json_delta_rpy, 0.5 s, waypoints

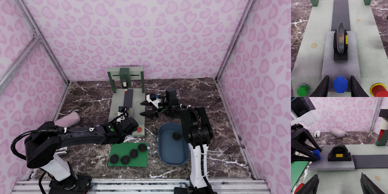R 396 -10 126, -10 99 -13, 99 10 -2, 67. L 310 81 98, 75 9 -66, 10 -99 -2, 37. Camera -123 -116 898, 62 10 -78, 12 -99 -3

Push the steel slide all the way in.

{"right": {"rotation": {"roll": 0.0, "pitch": 0.1, "yaw": 0.1}, "grip": 0.72}, "left": {"position": {"x": 3.2, "y": -1.7, "z": 0.1}, "rotation": {"roll": 0.0, "pitch": -0.2, "yaw": 0.2}, "grip": 0.14}}
